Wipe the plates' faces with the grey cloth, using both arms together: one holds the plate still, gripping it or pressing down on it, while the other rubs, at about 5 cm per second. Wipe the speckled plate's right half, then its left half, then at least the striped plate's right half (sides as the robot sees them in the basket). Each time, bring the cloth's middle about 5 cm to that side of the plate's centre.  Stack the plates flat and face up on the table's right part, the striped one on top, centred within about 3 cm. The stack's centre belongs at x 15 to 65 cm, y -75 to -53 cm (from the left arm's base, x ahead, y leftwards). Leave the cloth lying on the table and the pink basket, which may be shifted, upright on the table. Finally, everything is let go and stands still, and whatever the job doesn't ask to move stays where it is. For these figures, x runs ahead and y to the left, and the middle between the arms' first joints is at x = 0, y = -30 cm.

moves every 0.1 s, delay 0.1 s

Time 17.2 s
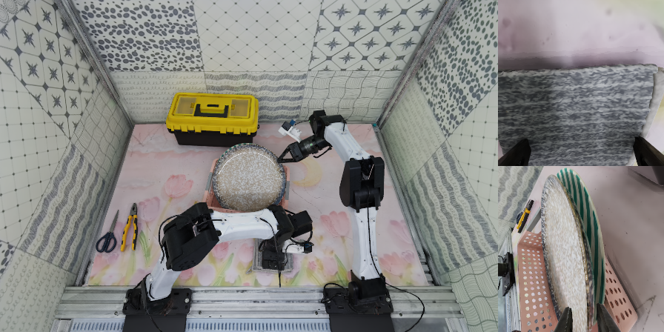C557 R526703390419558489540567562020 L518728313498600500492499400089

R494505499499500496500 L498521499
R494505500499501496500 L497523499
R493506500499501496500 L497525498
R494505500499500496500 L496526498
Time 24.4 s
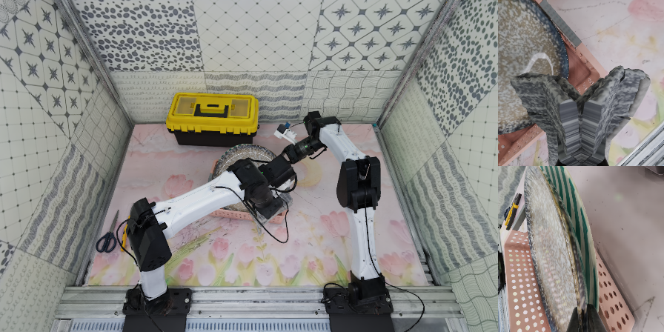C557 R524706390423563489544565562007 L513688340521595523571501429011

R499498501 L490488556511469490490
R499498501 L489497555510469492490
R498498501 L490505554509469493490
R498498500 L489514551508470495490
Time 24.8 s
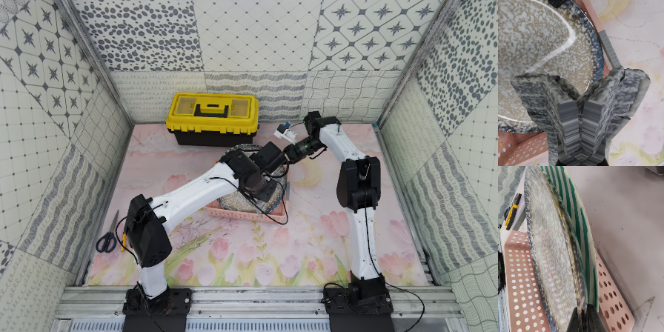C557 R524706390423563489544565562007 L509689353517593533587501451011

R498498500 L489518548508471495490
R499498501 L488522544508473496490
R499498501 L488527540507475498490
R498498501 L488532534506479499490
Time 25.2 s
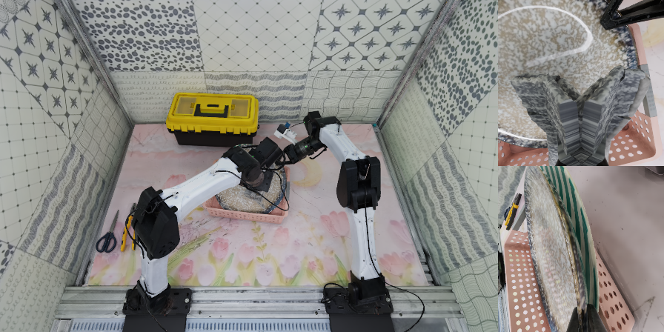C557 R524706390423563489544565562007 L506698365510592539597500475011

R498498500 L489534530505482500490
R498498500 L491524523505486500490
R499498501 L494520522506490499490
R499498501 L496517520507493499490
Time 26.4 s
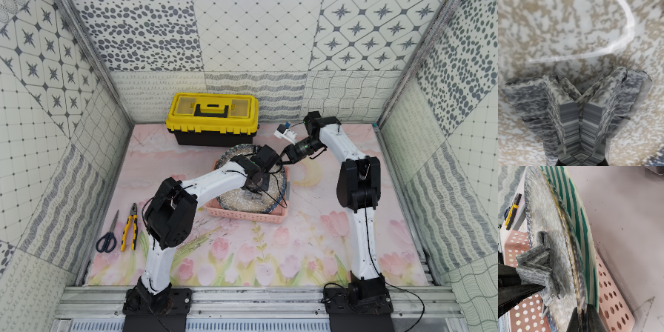C557 R524706390423562489544565562007 L505714372507591541599499486011

R498498500 L493512512504496501490
R499498501 L493511512504496501490
R499498501 L493510511503496501490
R499497500 L493509510503496502490
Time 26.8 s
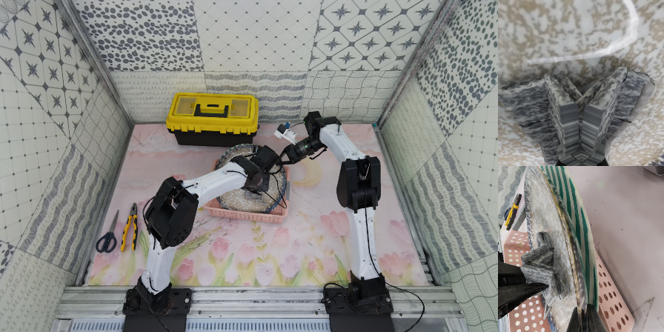C557 R524707390423562489544565562007 L505714373507591542599499486011

R499497500 L493509510503496502490
R499497500 L492509510503496502490
R499497500 L492509510503496502490
R499498499 L493508508503497502490
R499497498 L493508507502497501490
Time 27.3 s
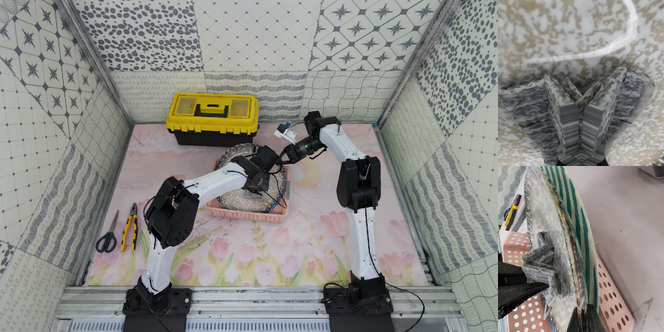C557 R524707391422562490544564563007 L505715374506590543599499487011

R499498498 L493507506501497501490
R499498497 L493507505501497502490
R499498497 L493507505501497502490
R499498497 L505508503501497502490
R500498498 L518508501501497502490
R500498498 L520508498501497501490
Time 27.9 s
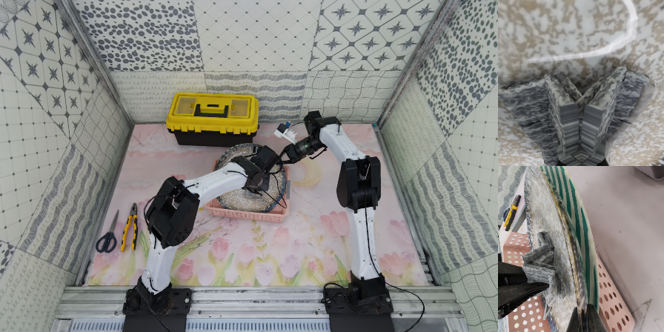C557 R524707391422562491544564563007 L506715374504590543599502489011

R499498497 L520508496
R497498496 L515511488
R497498496 L511514482
R497498497 L506516479
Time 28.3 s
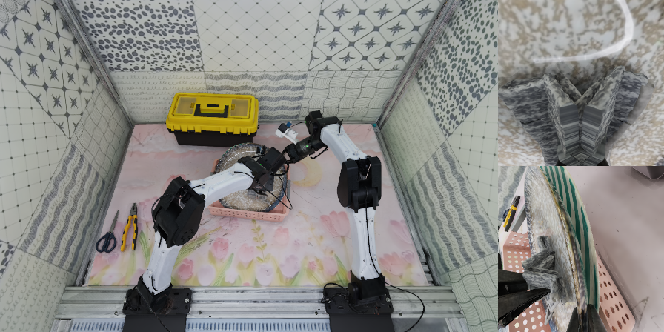C557 R525707391423562491544564563007 L508715374502589546600503491011

R497497497 L501516476
R497497497 L499517474496501499490
R497497498 L499516473495501500490
R497497498 L500516471495501501490
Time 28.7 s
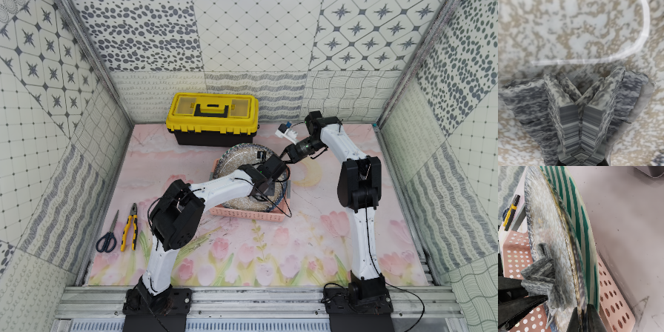C557 R525707391423563490544564563007 L509717370504587549600500491011

R497497498 L500516471495501501490
R497497498 L503508484495501501490
R497497498 L506500499495501501490
R497497498 L504495509495501501490
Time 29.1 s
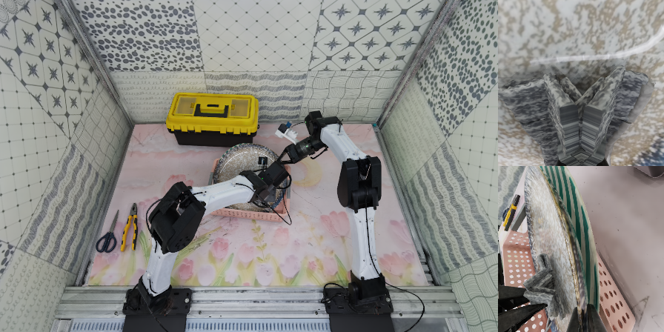C557 R525707391423563490544564563007 L511718367503588547600501490011

R497497498 L503492514496501501490
R497497498 L502491515
R497497498 L500490517
R497497498 L499490518
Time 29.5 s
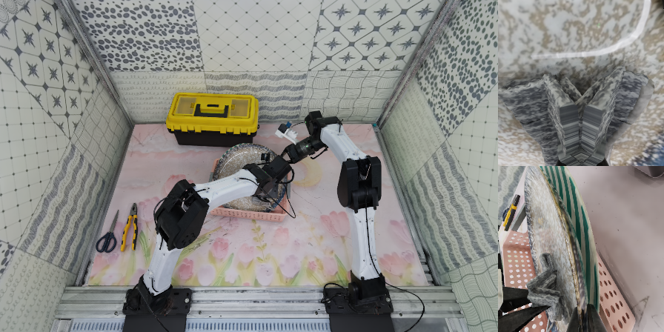C557 R525707391423563490544564563007 L512717370503590544599501490011

R497497498 L498490518
R497497498 L492491517
R497497498 L486493515
R497497498 L481495511
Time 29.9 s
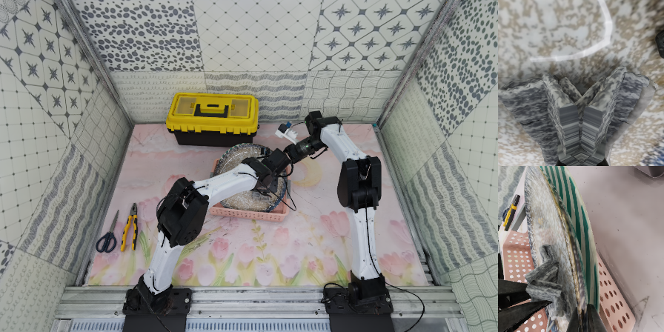C557 R525707391423563490544564563007 L512715373504590543599501489011

R498497498 L475495509
R498497498 L470495509
R499497499 L467494509502497501490
R499497499 L469495509501498502490
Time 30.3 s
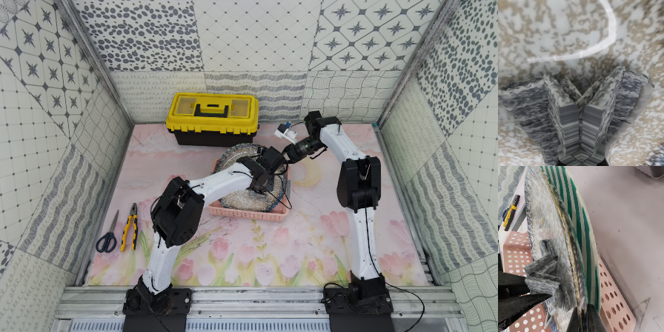C557 R524707391423563490544564563007 L508715374506590543599499488011

R500498499 L471495508
R500497499 L472495506
R500498499 L472495506501498502490
R499498499 L471494506501498502490
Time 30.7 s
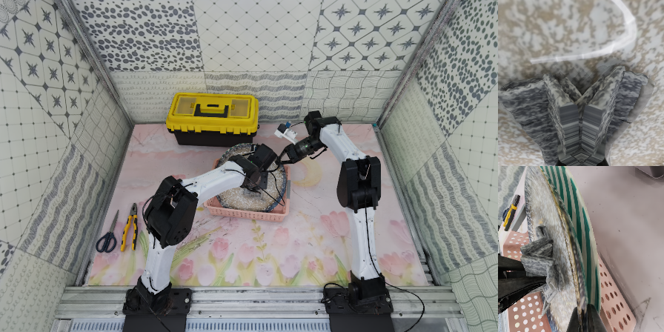C557 R524707391423563490544564563007 L503714375507590543599498488011

R500498499 L471494506501498502490
R500498499 L471494505501498503490
R500498499 L472494505501498503490
R500498499 L473495505
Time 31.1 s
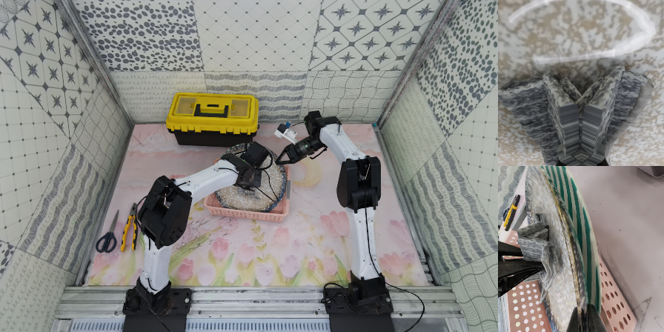C557 R524707390423563490544564562007 L497714377506590543599499488011

R499498500 L473495504
R500498499 L473494504
R499498500 L472494504
L473494503
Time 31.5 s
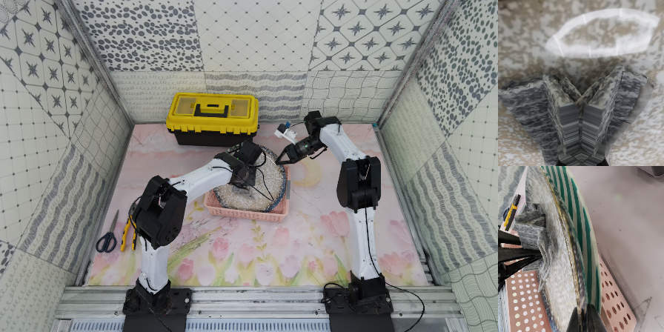C557 R524707390423563490544565562007 L492713378506590543599499489011

R499498500 L474494502
L475496498
L476498494
L481501487
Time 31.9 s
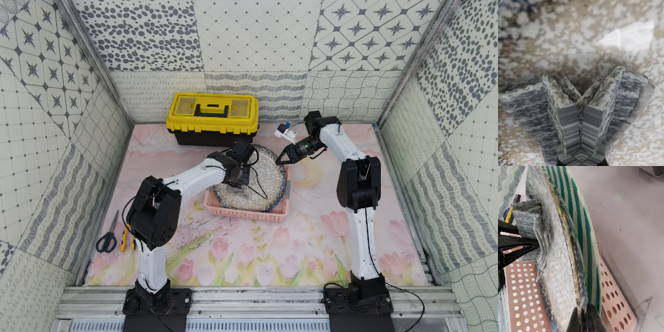C557 R524706390423563490544565562007 L486714378505590544599500489011

L487504482
L492505480
L496505480
L496505480
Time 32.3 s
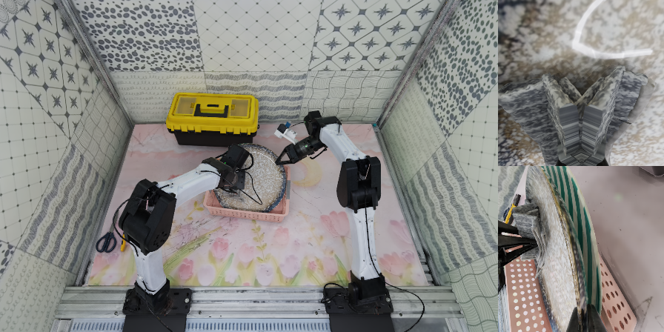C557 R524706390423563490544565562007 L484715375505589545599499490010

L496505479
L496506477
L496506477
L499504482
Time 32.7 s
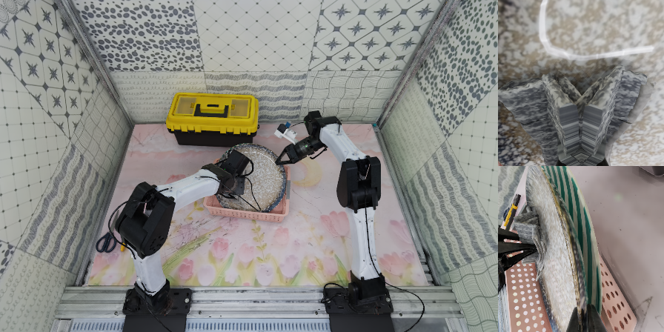C557 R524706390423563490544565562007 L484717371504589545599500490010

L502501487
L503493502
L504488512
L504487515
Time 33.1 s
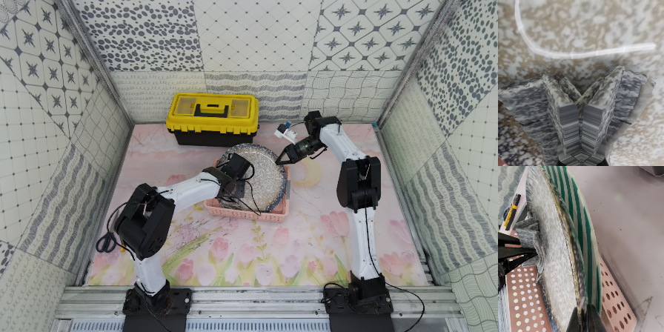C557 R524706390423563490544565562007 L485717370503590543599502490010

L505486517
L501488516
R499498500 L501487517
L502486519
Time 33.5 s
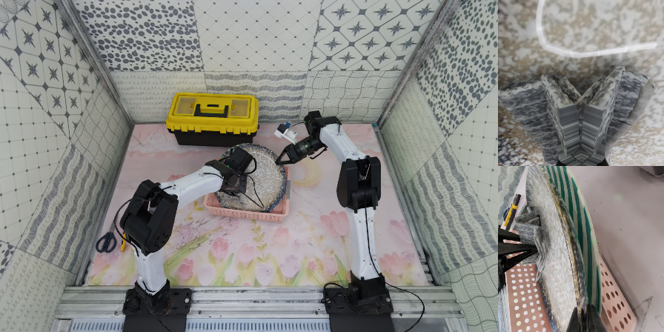C557 R524706390423563490544565562007 L485716374503590543599502490010

R499498500 L502487519
R499498500 L502488517
L502489515
L502489515
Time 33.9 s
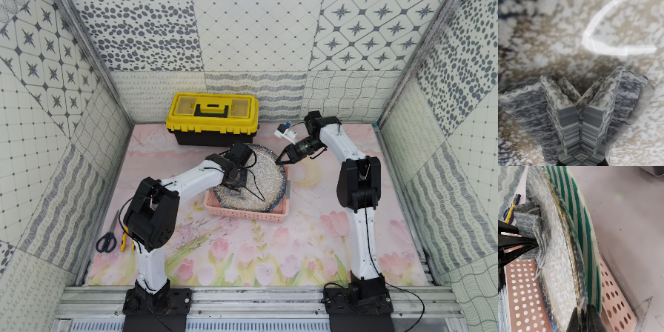C557 R524706390423563490544565562007 L486714377503591542599502490010

R499498500 L502489515
R499498500 L502489516502500498490
R499498500 L502490514502500498491
R499498500 L502491512503500498491
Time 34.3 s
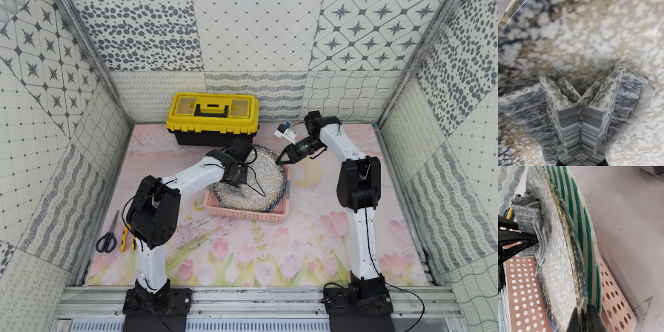C557 R524706390423563490544565562007 L486713380503591542599502490010

R499498500 L501493509503500498491
R499498500 L501493508503500498491
R499498500 L501493509503500498490
R499498500 L500500500500500500491
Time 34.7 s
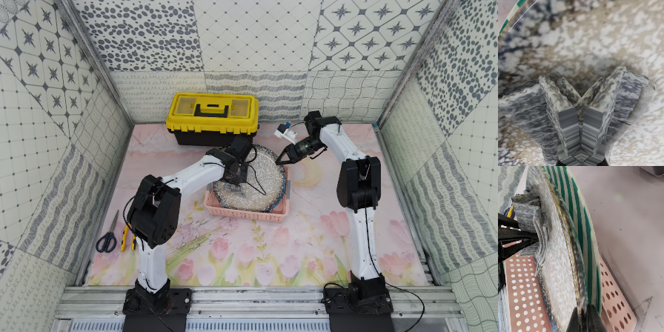C557 R524706390423563490544565562008 L486713380503591541599501489010

R499498500
R498498500
R498498500
R498498500
R499498500
R499498500
R498498500
R498498500
R498498500
R499498500
R498498500
R498498500 L498497500
R498498500 L496494499
R499498500 L491486498499498500491
R499498500 L486478496498497500491
R498498500 L479467494497496500491
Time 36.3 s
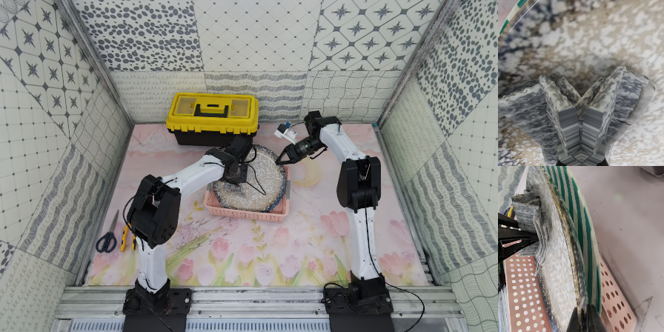C557 R524706390423563490544565562008 L484712380502592540600502491010

R498498500 L475457492496495499491
R498498500 L473451489496495498491
R498498500 L473447486497495497491
R498498500 L470455482496495497491
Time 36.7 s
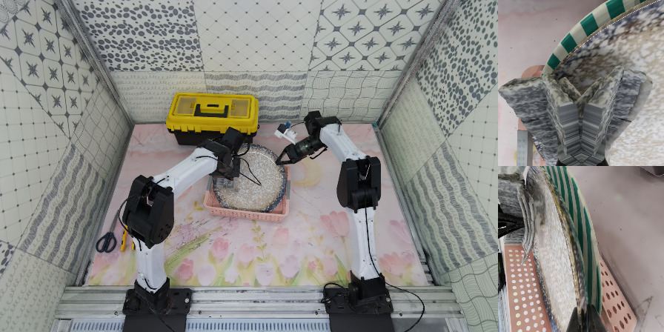C557 R525706390423563489544565562008 L475702380498593537600503497010

R498498501 L468463479495495497491
R501502509506500499493 L464472477493495497491
R504506518512500497493 L462477477493495497491
R500491517510501502493 L461480476494496496491
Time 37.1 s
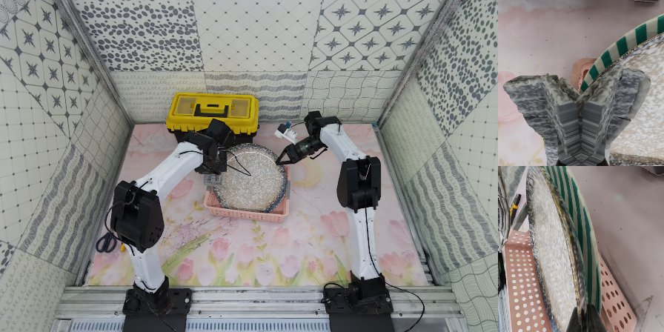C557 R525706390423563489544565562008 L463697378495595532600503506010

R496476516508502506493 L462482474494496496491
R497465517505504507493 L462485472493497497491
R497455519502506508493 L463486473493497497491
R502451519501508509493 L468488474493498497491
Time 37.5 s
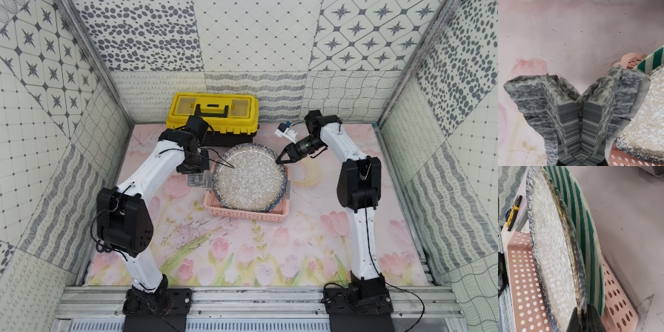C557 R525699391422562491545566560008 L449694374494596527599502514010

R506455518498510510493 L472489474493499497491
R513464514494511510493 L482489477494501497491
R517467513493512509493 L489490479496502497491
R521468513494513510493 L497491482497503497491
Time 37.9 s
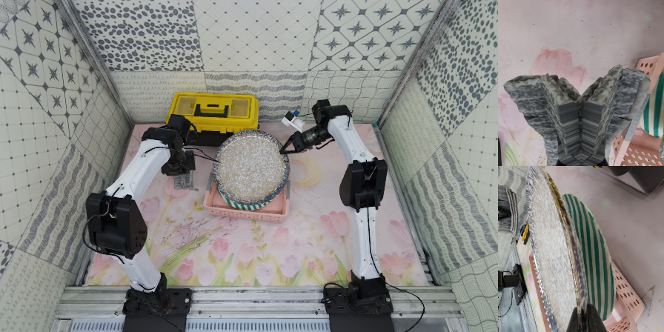C557 R530691393419558494549574547008 L441694372493597523599503517010

R523469513494513512493 L502490484498503497491
R526468512496514512493 L504490486499502497491
R528465511497515512493 L504490487499502497491
R530464509499516513493 L504490487500502497491
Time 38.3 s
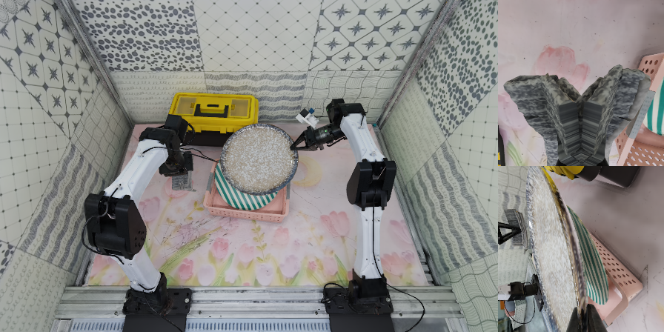C557 R539690394415553498551582527008 L441694372494597523599503516010

R532459509503516512493 L504490488500502497491
R533456511507516512493 L503491489500502498491
R534456513510517512493 L502495493
R535462514512518511493 L502500496
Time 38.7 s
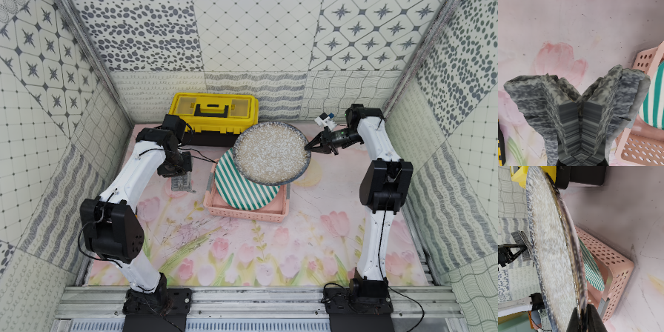C557 R552687393413549508550586506008 L442691369496597523599500515010

R536468514513518510493 L501503498
R537473517516518507493 L501502500
R539475519518518505493
R539478521521519502493
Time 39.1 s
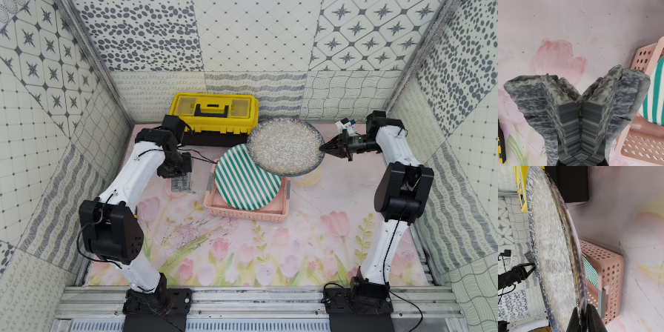C557 R564689391415546523545589488008 L442691368496597522599500515010

R540479522523520500493
R541480525525521497493
R542480528527522493493
R544482532528523490493
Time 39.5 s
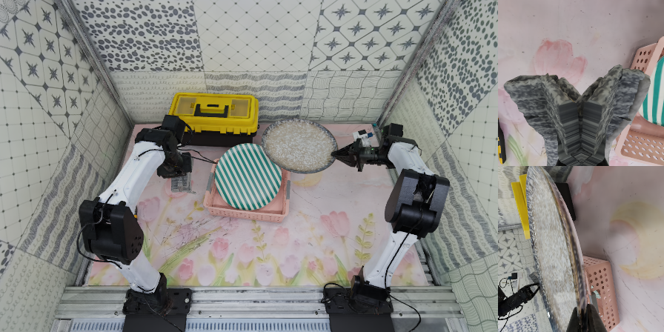C557 R575694389420545541537589475008 L442691368496597522599500515010

R546483534529525486493
R548484537530527484493
R551483539532529482493
R551480540534529481493
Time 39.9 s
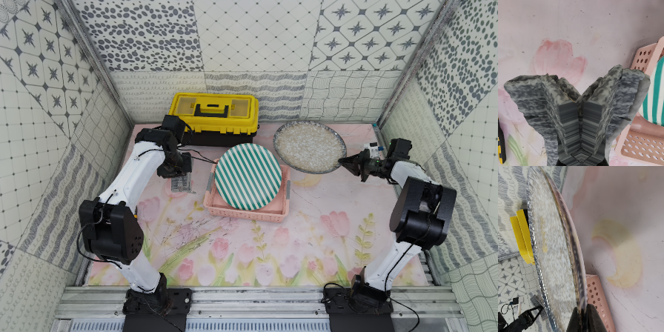C557 R583703388431547556532588466008 L442691368496597522599500515010

R552476541536530480493
R551473540537529479493
R551471539539529479493
R549471539539528478493
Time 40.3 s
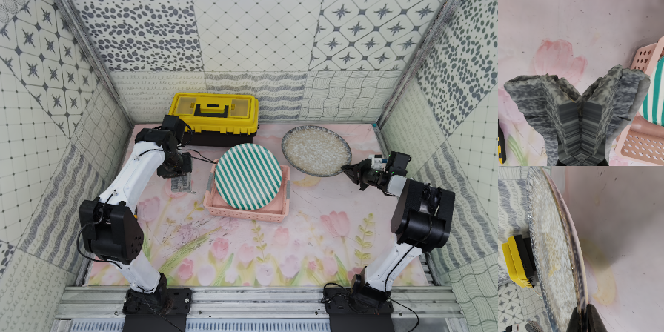C557 R587712387443549566528587459008 L442691368496597522599500515010

R548472539540526478493
R545475540539523478493
R542480540538520478493
R540483540536517478493
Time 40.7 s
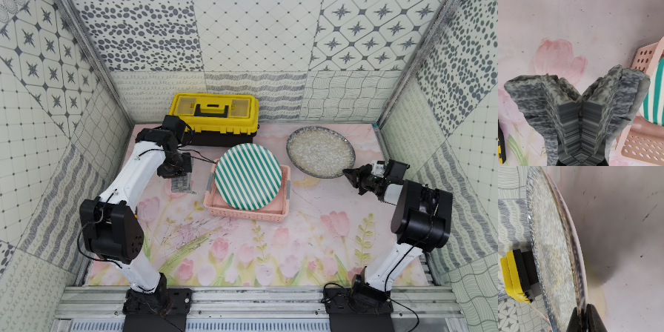C557 R590716387450547573526588461008 L442691368496597522599500515010

R538486539534516479493
R538494534527516479493
R538497530521516479493
R538497527516516478493
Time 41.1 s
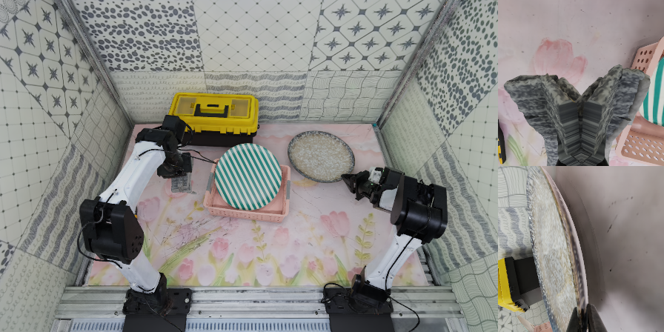C557 R591727386453548574525588459008 L442691368496597522599500515010

R538500524510517478493
R538506521506517477520
R539513517501517477520
R540511516499517476516
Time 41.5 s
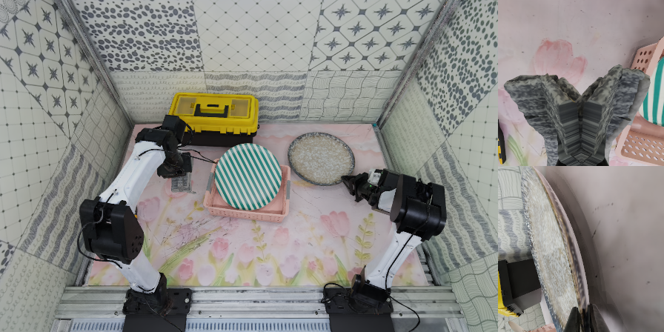C557 R592728387456549575527587458026 L442691368496597522599500515010

R541510514497516474500
R542506508497516474500
R544502502498515474500
R547495495499515475500
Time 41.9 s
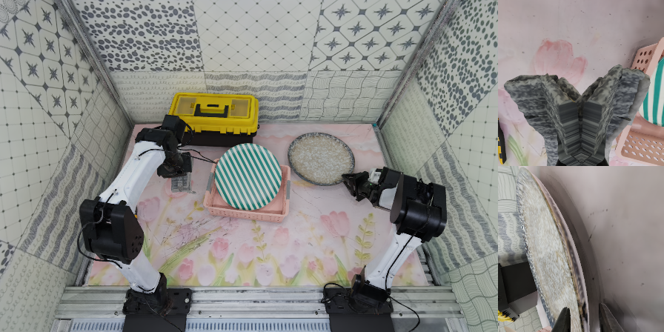C557 R593727386457556571529583453026 L442691368496597522599500515010

R549490491501513475500
R551484487502513476506
R550481485501512477506
R536480489501507480500
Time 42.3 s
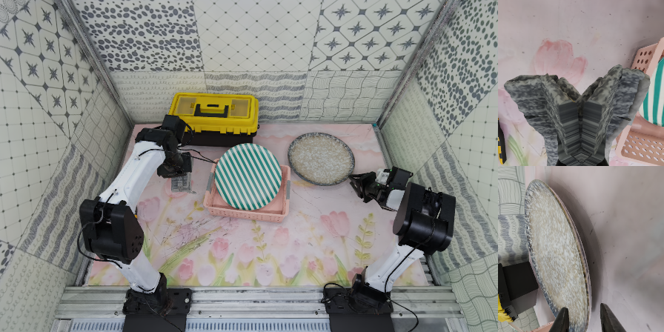C557 R598719380461557573531582452031 L442691368496597522599500515010

R526483494500504482500
R520488500500502483500
R524495506500504482500
R527496509502504481500
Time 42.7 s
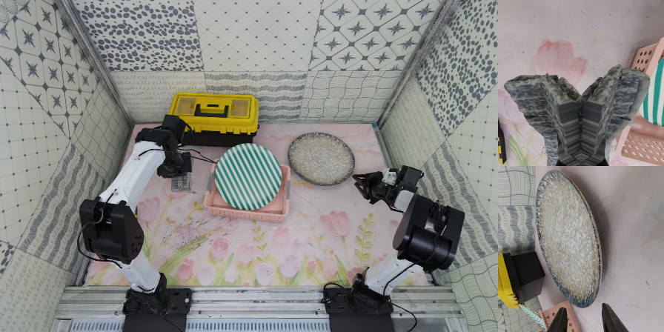C557 R595712375454556569531583453031 L442691368496597522599500515010

R528496511502505480500
R529494513503505480500
R530494514504506479500
R530496515504506479500
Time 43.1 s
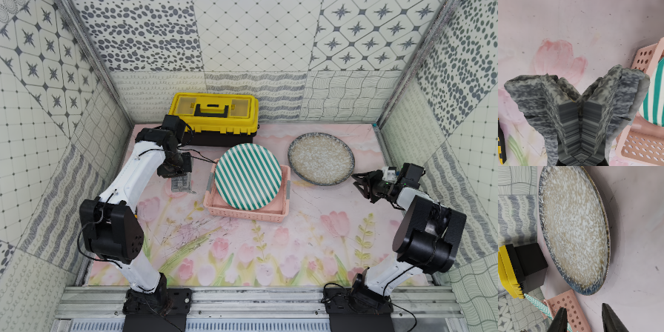C557 R594708375450556567530583453031 L442691368496597522599500515010

R530498514504506479500
R530498515504506479500
R531498515504506479500
R532501516505507478500
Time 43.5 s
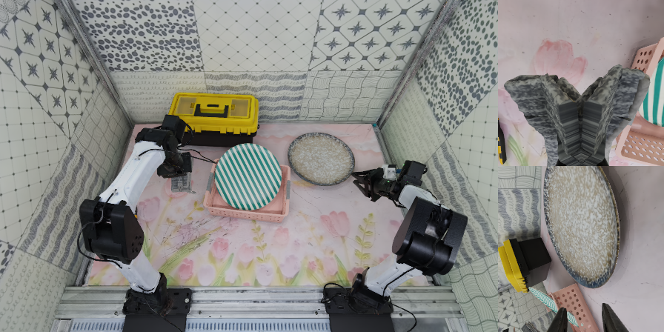C557 R592705374447555565530583454031 L442691368496597522599500515010

R533504516505507478500
R534507516505508477500
R535508516504509477500
R535508517505509477500
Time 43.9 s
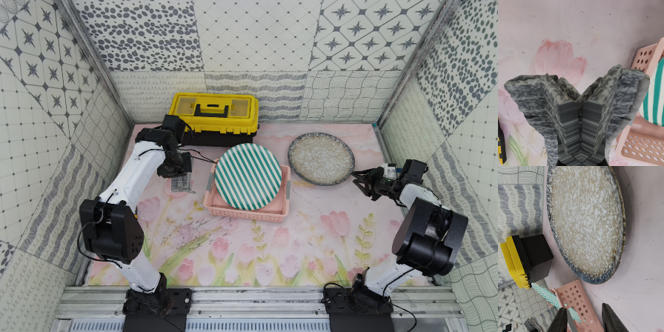C557 R592705374446554564530584454031 L442691368496597522599500515010

R535507517505509476500
R535507517504509477500
R533507516503509479500
R531507515502509481500
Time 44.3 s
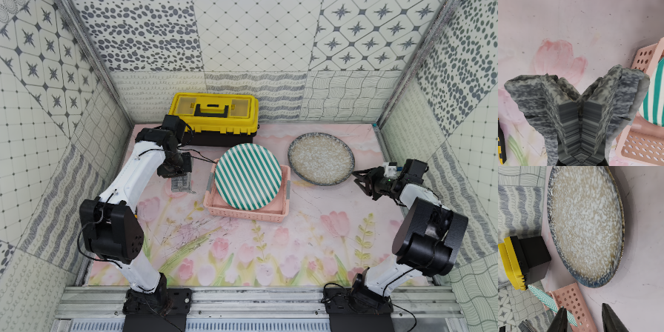C557 R594704375450556566535583457031 L442691368496597522599500515010

R527509512501509484500
R522510508500509488500
R518510505498508491500
R513510502497506494500
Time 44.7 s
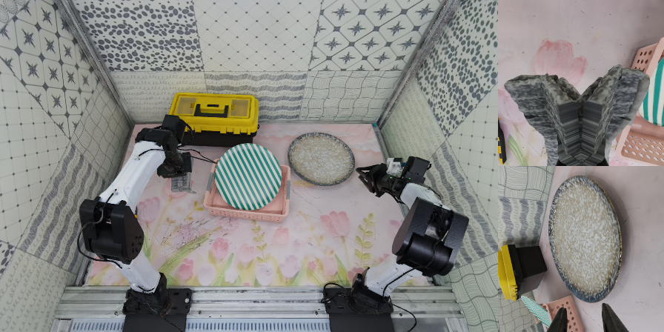C557 R599704379459557571542581459031 L442691368496597522599500515010

R509511499496505496500
R506510498496504498500
R503508498497502499500
R500507497497501501500
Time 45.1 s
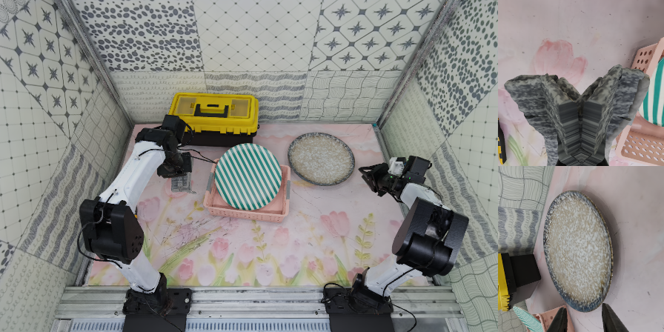C557 R601705379464560571544578456031 L442691368496597522599500515010

R498505497
R498503497
R498502497
R498502497
R497502498
R497502498
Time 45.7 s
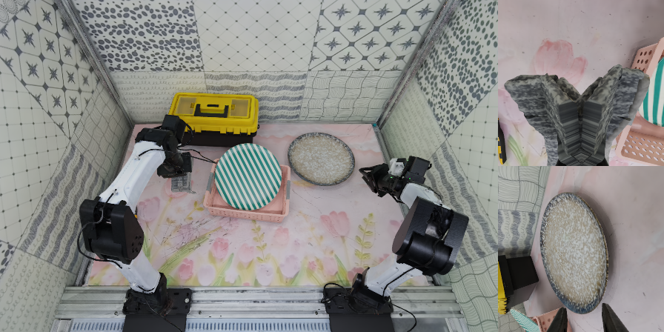C557 R601706379464561571544578455031 L442691368496597522599500515010

R497501499
R498500499
R498500500
hold
